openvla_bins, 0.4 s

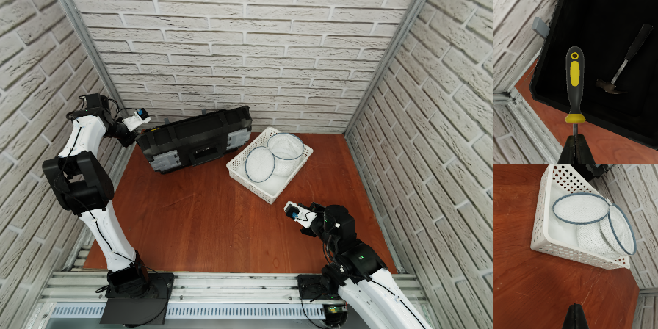R 186 142 727, -32 -37 87, 47 -86 -19, 0. L -439 -115 870, 19 5 98, 65 74 -17, 4. Camera 816, 3 -62 -79

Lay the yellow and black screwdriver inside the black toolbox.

128 128 128 128 128 128 0 142 112 160 141 150 159 0
